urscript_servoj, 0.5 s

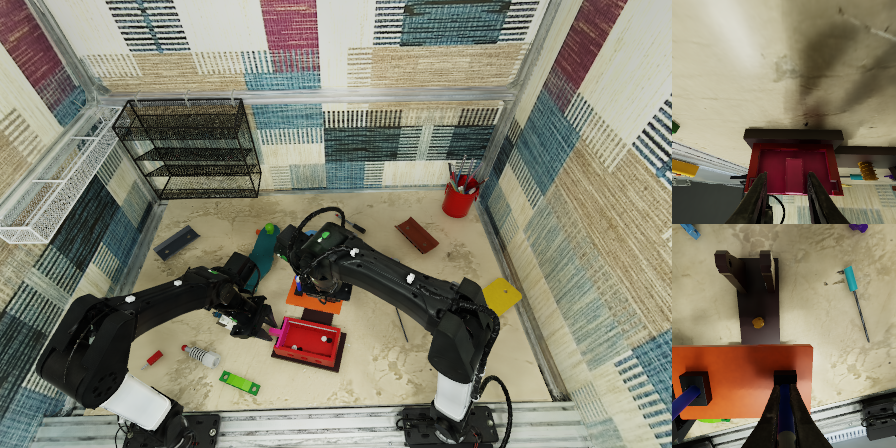R joints 53 101 97 -79 14 66, 247 -56 186, 24 -8 -97, -25 -97 1, 10. L joints -27 91 50 -42 30 -103, 209 104 57, -14 -50 -86, 97 -26 -1, 32. Camera -122 -65 881, 63 0 -77, -3 -100 -2
servoj([0.9207, 1.7709, 1.6890, -1.3862, 0.2481, 1.1546]) # right
rq_move(229) # right
servoj([-0.4640, 1.5900, 0.8753, -0.7364, 0.5298, -1.8017]) # left
rq_move(168) # left

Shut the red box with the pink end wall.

servoj([0.9207, 1.7708, 1.6910, -1.3863, 0.2481, 1.1546]) # right
rq_move(255) # right
servoj([-0.4872, 1.6151, 0.8537, -0.6530, 0.5281, -1.8330]) # left
